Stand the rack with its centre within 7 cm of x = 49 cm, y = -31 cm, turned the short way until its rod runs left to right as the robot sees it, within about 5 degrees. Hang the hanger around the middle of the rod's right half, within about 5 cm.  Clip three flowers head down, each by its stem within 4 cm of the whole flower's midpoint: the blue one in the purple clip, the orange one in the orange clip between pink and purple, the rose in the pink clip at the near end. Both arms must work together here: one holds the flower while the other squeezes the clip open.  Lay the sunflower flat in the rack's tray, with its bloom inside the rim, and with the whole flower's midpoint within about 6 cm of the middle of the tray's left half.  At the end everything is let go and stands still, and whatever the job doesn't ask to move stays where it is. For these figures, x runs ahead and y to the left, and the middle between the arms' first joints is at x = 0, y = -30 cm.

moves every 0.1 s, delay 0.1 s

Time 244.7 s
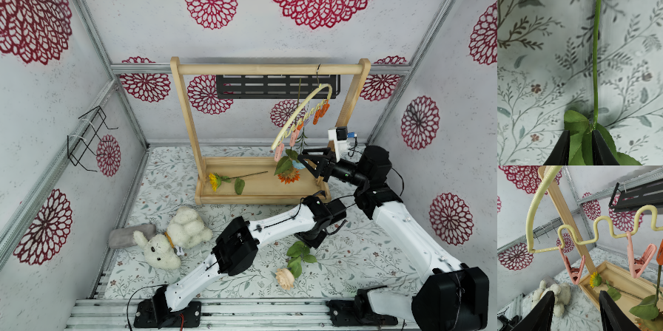C550 R540631370413501549545539580046 L553711336505599510574503433023

L511484495502499494500
L509483497502499495500
L509484498503500495500
L509483499503500495500
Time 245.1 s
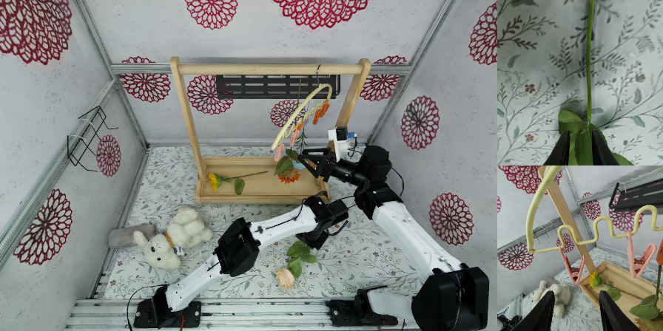C550 R540631370413501549545539580046 L553711335505599509575502434023

L510484499503500494500
L509484499503500494500
L508485500503500495500
L506485501502500495500
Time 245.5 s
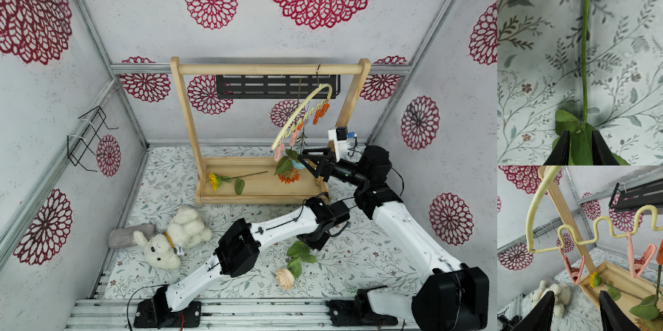C550 R540631370413501549545539580046 L555711334506599509575502434023

L503486502502500496500
L503486502502500496500
L501489502
L499496501
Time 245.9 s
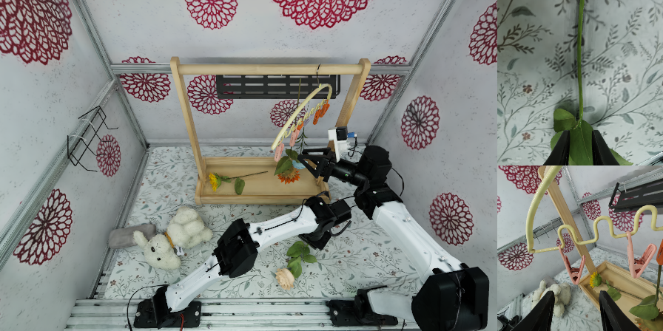C550 R540631370413501549545539580046 L556707334510599511575500434023

L497504500
L497508500
L498506500
L499504501
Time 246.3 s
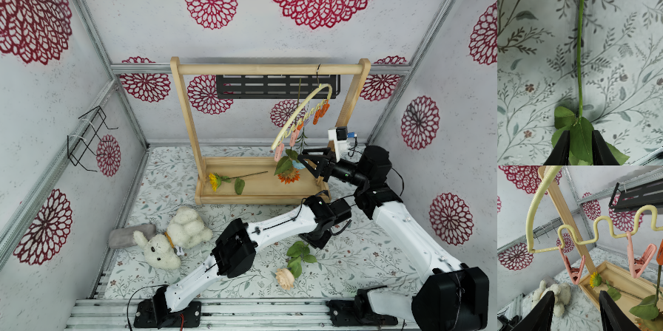C550 R540631370413501549545539580046 L556706334511599511575500434023

L499504501
L499504500
L500504500
L500503500
L500502501
hold
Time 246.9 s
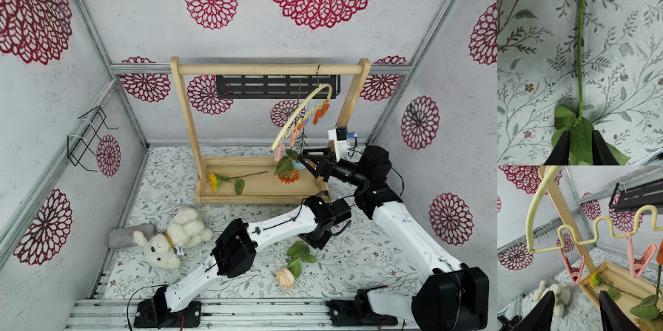C550 R540631370413501549545539580046 L556706334510599511575500434023

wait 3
L503512503500499501500
L506521506500498501500
L507530508500497501500
L507536509500497501500
L506532508500497500500
L504528508
